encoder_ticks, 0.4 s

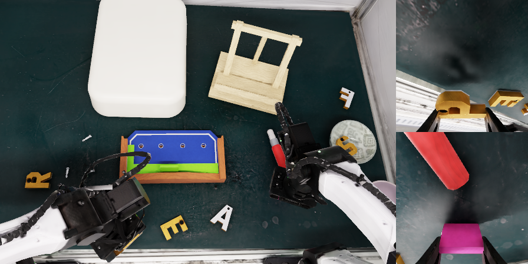R joints 14 75 36 -52 0 32, 175 -263 35, 0 0 -100, -32 -95 0, 47. L joints -60 73 37 -43 12 -103, 81 99 49, -8 -25 -96, 67 -73 13, 53. Camera -5 5 860, 38 -7 -92, -3 -100 7
2204,2898,2460,1460,2045,2417,47,1365,2881,2464,1558,2180,879,53

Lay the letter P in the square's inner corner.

2204,2898,2460,1460,2045,2417,1,1421,2950,2601,1420,2186,1171,13
